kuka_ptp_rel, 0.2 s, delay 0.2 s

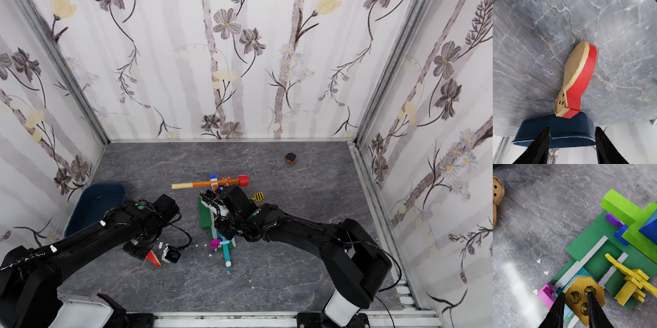R joints 48 94 59 -15 -5 -8, 282 22 117, 37 53 -76, 83 -55 1, 20. L joints -30 79 51 -66 -23 79, 210 262 100, 15 38 -91, -93 37 0, 42. Camera -128 -65 903, 64 0 -77, 0 -100 0

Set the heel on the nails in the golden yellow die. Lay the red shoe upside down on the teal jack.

R: PTP_REL {A1 -0.83, A2 -4.47, A3 2.90, A4 -7.34, A5 0.25, A6 0.64}
R: GRIP(20.2)
L: GRIP(42.8)
